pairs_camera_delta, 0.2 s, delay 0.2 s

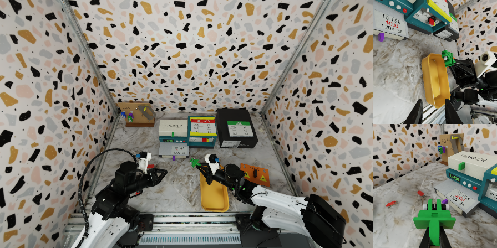R 63 210 769, -82 -29 50, 57 -50 65, 10. L -103 218 690, 71 -10 70, 63 -36 -69, 27. Camera 905, 2 -63 -78

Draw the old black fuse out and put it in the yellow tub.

R: position x=+6 y=+28 z=-43 rotation rx=+6.8 ry=-14.2 rz=-12.7 grip=-10 | L: position x=+51 y=+20 z=-20 rotation rx=-8.9 ry=+16.5 rz=-2.0 grip=+1
